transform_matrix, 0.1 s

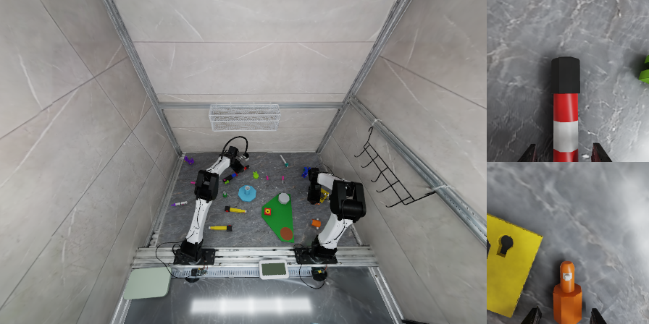R 303 -390 24, -9 -24 -97, -92 39 -1, 40. L 549 77 38, 31 -40 -86, -80 -60 -1, 41. Camera -122 65 910, 65 -1 -76, -1 -100 0
right matrix: -0.383 -0.919 -0.090 0.303 -0.889 0.394 -0.236 -0.390 0.252 -0.010 -0.968 0.024; gripper: 0.040
left matrix: 0.514 -0.800 0.310 0.549 -0.692 -0.600 -0.400 0.077 0.506 -0.009 -0.862 0.038; gripper: 0.041

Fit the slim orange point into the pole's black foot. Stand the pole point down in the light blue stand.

right matrix: -0.380 -0.920 -0.092 0.300 -0.890 0.391 -0.235 -0.392 0.253 -0.007 -0.967 0.016
left matrix: 0.527 -0.794 0.303 0.552 -0.692 -0.607 -0.390 0.075 0.494 -0.004 -0.869 0.021; gripper: 0.040
